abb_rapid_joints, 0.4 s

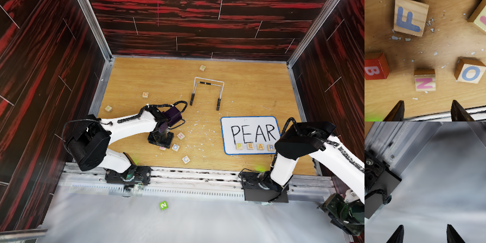R joints -135 72 65 -82 0 -86, -130 -440 175, 0 -1 -100, -75 -67 1, 49. L joints -46 79 43 -55 0 -32, 137 162 57, -2 1 -100, -24 -97 -1, 50. Camera -173 49 889, 46 3 -89, 5 -100 0
T_ROB_R: MoveAbsJ [-135.0,72.1,65.0,-82.3,0.0,-85.8], vmax, fine, tool0;
T_ROB_R: g_MoveTo 49.4;
T_ROB_L: MoveAbsJ [-46.3,78.6,43.0,-54.8,0.5,-31.7], vmax, fine, tool0;
T_ROB_L: g_MoveTo 50.0;

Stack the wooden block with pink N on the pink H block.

T_ROB_R: g_MoveTo 50.4;
T_ROB_L: MoveAbsJ [-46.3,78.6,40.6,-50.9,0.1,-33.4], vmax, fine, tool0;
T_ROB_L: g_MoveTo 50.4;
